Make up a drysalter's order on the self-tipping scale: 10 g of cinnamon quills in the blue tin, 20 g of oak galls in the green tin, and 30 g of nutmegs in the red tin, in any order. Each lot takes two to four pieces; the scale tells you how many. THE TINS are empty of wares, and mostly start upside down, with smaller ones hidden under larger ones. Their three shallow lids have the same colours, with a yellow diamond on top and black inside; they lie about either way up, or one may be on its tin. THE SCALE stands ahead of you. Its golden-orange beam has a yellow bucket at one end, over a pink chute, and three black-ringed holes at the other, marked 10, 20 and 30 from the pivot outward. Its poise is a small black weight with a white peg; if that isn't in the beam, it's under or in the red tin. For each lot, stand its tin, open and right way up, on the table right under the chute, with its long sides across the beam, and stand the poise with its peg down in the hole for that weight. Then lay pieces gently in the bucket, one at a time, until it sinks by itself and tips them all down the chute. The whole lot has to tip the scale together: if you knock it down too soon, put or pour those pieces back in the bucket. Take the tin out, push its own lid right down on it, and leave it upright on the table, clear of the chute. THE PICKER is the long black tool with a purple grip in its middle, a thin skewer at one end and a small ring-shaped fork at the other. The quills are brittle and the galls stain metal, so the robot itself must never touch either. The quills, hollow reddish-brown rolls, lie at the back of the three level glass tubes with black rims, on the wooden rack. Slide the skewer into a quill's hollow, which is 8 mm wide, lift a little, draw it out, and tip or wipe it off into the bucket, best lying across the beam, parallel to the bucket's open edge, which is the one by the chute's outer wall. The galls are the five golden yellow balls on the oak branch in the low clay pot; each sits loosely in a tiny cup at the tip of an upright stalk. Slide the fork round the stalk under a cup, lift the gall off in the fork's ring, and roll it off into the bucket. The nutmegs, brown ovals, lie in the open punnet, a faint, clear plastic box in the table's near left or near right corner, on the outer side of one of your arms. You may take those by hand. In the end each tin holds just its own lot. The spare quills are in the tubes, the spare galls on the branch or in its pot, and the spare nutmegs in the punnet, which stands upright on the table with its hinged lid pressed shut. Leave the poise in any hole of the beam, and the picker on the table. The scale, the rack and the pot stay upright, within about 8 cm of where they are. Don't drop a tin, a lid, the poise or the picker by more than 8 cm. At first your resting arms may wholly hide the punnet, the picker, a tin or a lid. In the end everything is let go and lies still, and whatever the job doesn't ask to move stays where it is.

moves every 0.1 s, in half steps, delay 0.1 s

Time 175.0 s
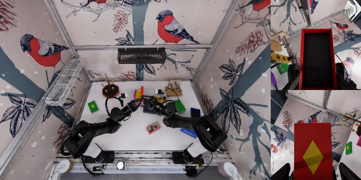C550 R506652359415476547497591540081 L507653355580476556504410457058

R499490510
R499490510
R499490510
R499490508
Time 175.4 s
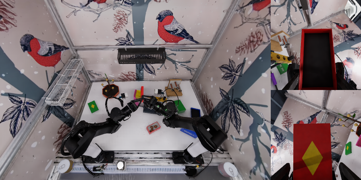C550 R506652360415476547497591541081 L507653355580476556504410457058

R499494504
hold
hold
hold
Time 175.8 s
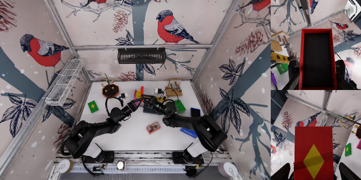C550 R506652361415476548498591542081 L507653355580476556504410457058

hold
hold
R500498500502498502469
R500498500502498502469
R500498500502498502482
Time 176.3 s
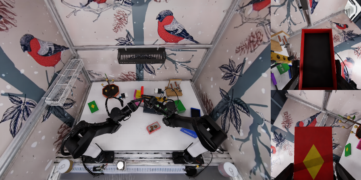C550 R506651361416476548498591542058 L507653355580477556504410457058

R500498498502498502493
R500498498500498500493
R500498498500498500493
hold
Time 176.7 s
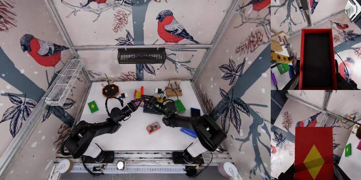C550 R506652361416476548498591542058 L507654355579477556504410457058

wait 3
L500500500498500500525
L500500500498500500525
L500500500498500498518
L498498498
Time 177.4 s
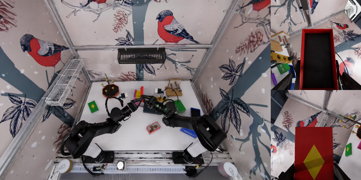C550 R506651360415476547497591542058 L507654355579477556504410457082

L486506488498502500500
R502498500 L471514478
R509502491502498500490 L451534462495504509500
R519504483504496499490 L438542453494506515500
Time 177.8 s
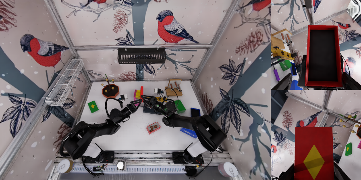C550 R505652360414476546497591542058 L504658353580480556505409460082

R527522466512488486490 L433550460492506529500
R535538455520482475490 L440560469488506543500
R532560450533472456490 L448556480489506551500
R526582449541466443490 L454558485488504553500
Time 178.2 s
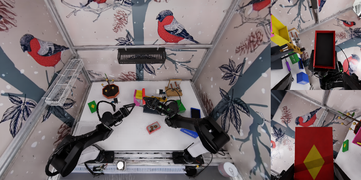C550 R511655357410481540502588548058 L492661348581491558518409462082

R523596451543464438490 L457562488488504555500
R523602451543464438490 L457552492490504555500
R523594451543466444490 L453538489492504555500
R523584455542468450490 L447532486494504556500
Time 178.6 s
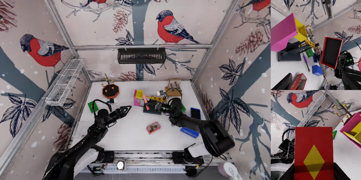C550 R515666353403502524518573566058 L483667348579514560540415466082

R522570459543468458490 L442534479494506558500
R522562463542470462504 L439536477493506560500
R522560463539472465490 L431536472492506566500
R524558461537472469493 L426532469492508568500
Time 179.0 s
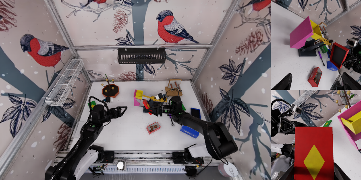C550 R519674349402517514521555581058 L473670348571536561563428469082

R524554461537472471493 L412530469491508575500
R526552461535472471493 L402530467490508581500
R526552459535470471490 L389532472487508589500
R528552460535470471490 L380530474484508593500
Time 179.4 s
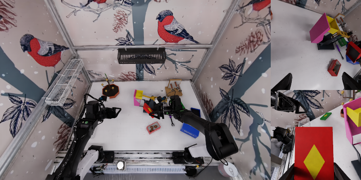C550 R522680346405529507518536592058 L459670346554558561584455470082

R530556458533468470490 L384526481483506586500
R532562458531468468490 L389518484484504581500
R536568459529466466504 L409512487488502565500
R541570457528464464500 L425498491492502551500
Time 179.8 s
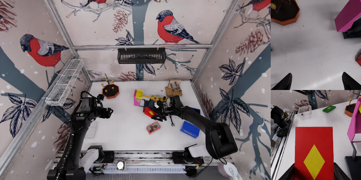C550 R526686343409541501508515599058 L443674346527579556595487473082

R545572456528460462490 L448494494497500532500
R549572455528456460490 L468490497497498518500
R555574454529450456490 L484490498499500510500
R561574454529446454490 L490488497499500506500
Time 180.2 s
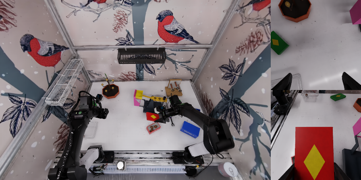C550 R531694341418558495491496599058 L437674346517582554596498473082

R563572459527446455490 L494488499
R564570461525446455490 L494488497
R554560465518456462490 L494488497
R543548470511466469490 L496488497
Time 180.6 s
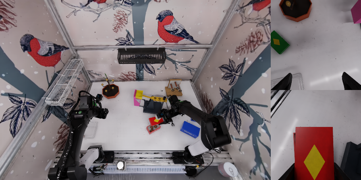C550 R539702339434574490466482592058 L437674346516583554596498473082

R528532472501480480490 L496490497
R516522472492488489490 L498496498
R510516471487494494490
R508512471484496496490
